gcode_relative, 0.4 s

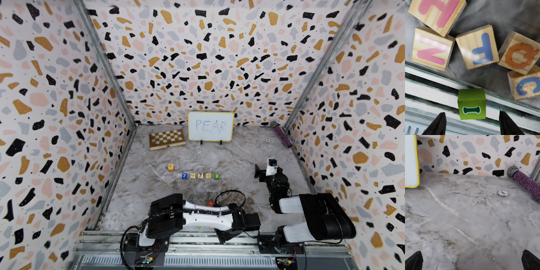R 356 -296 99, 97 -2 -25, 0 -100 8, 94. L 35 -54 43, -1 0 -100, 42 -91 -1, 50. Camera -106 64 883, 66 -1 -75, 1 -100 2

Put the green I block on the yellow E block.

T2 G91 G1 X-4.7 Y-1.2 Z-11.5 A-0.1 B-0.1 C1.9 S50.0
